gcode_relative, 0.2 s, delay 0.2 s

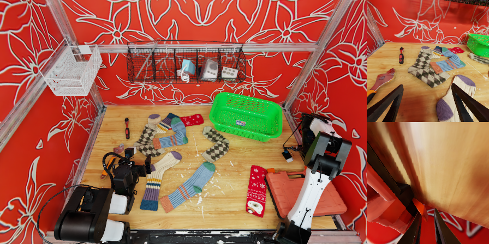R 322 -533 23, -43 -23 -88, 90 -12 -41, 21. L 331 275 90, 96 -10 -25, -9 -99 7, 92. Camera -133 65 875, 65 1 -76, 0 -100 -1

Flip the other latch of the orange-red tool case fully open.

T1 G91 G1 X-0.9 Y3.8 Z15.5 A0.0 B0.3 C0.0 S20.0
